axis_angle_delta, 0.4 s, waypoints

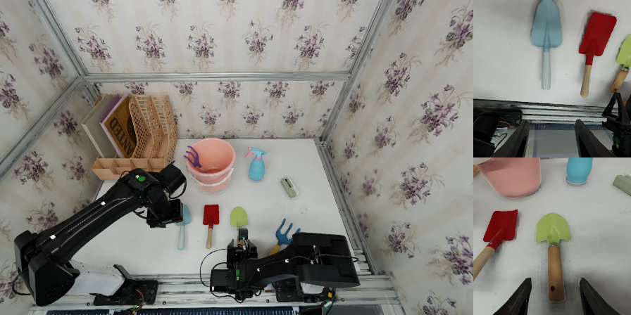R 150 -87 57, 85 1 -52, -1 -100 -4, 52. L 179 146 179, 1 -9 -100, 17 -98 9, 52. Camera -128 -61 875, 65 -2 -76, -2 -100 1

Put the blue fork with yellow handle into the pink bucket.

right position: 0.8 -5.3 1.6; rotation: 0.20 0.88 -0.43 17.7; gripper: 6.1
left position: 0.0 0.0 0.0; gripper: 5.2
